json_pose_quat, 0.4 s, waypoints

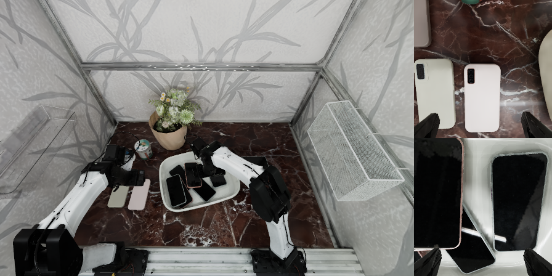R 328 -32 74, 11 5 -99, 27 -96 -2, 87. L 290 300 114, 32 -2 -95, 0 -100 2, 87. Camera -60 -28 847, 62 0 -78, 0 -100 0
{"right": {"position": [0.328, -0.032, 0.074], "rotation": [0.018, -0.989, -0.136, -0.060], "gripper": 0.087}, "left": {"position": [0.290, 0.300, 0.114], "rotation": [0.012, 0.986, 0.001, 0.164], "gripper": 0.087}}

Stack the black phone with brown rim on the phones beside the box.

{"right": {"position": [0.340, 0.032, 0.092], "rotation": [0.109, -0.975, -0.069, -0.184], "gripper": 0.088}, "left": {"gripper": 0.088}}
